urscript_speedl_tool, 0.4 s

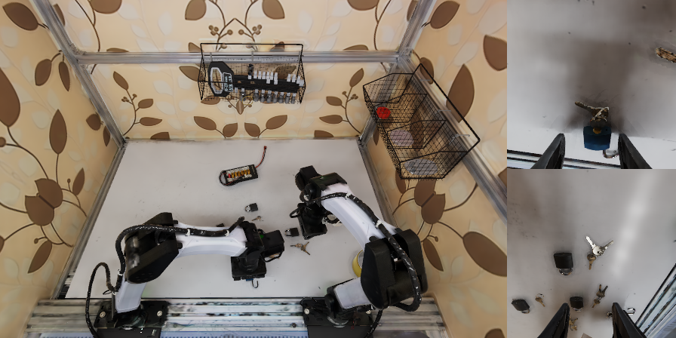R 160 777 372, -8 100 -2, 14 -1 -99, 38. L -25 872 264, -4 100 -8, 99 5 14, 46. Camera 892, -1 78 63, 100 1 0

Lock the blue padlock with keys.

speedl(in_tool([0.000, 0.000, 0.000, 0.00, 0.00, 0.00]), a=5) # right
rq_move(148) # right
speedl(in_tool([0.000, -0.004, 0.008, 0.00, 0.00, -0.02]), a=5) # left
rq_move(127) # left
